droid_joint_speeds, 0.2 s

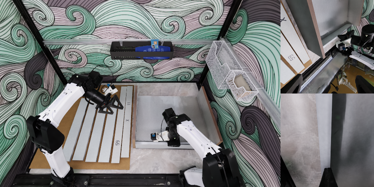R joints 19 75 49 -63 0 -70, 193 -238 89, 3 0 -100, 100 -1 3, 0. L joints -21 107 109 -85 48 -9, 294 59 265, -19 -72 -67, -18 -64 74, 92. Camera -127 -75 895, 65 1 -76, 0 -100 -1

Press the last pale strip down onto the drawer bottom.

[0.00, -0.10, 0.23, -0.29, 0.00, 0.00, 1.00, 0.00, 0.00, 0.00, 0.00, 0.00, 0.00, 0.01]
